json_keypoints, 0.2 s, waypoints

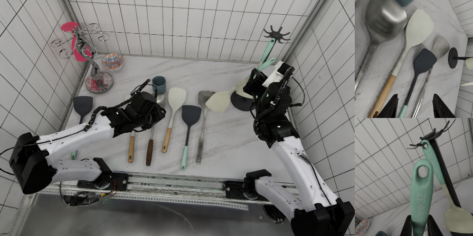R 335 -257 339, 100 0 -5, -2 -88 -47, 16. L 247 89 154, 59 -40 -70, 30 -70 65, 44. Camera -190 8 867, 51 1 -86, 6 -100 3
{"right": {"points": [215.4, -256.8, 345.0, 335.7, -240.6, 347.1, 334.8, -272.7, 330.0]}, "left": {"points": [177.1, 137.3, 238.5, 257.2, 66.7, 174.9, 237.8, 111.6, 133.1]}}

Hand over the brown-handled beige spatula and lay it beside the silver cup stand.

{"right": {"points": [243.9, -198.6, 320.2, 363.7, -208.8, 326.4, 361.8, -221.0, 310.7]}, "left": {"points": [170.9, 115.3, 237.2, 277.3, 56.7, 211.6, 260.0, 84.2, 156.5]}}
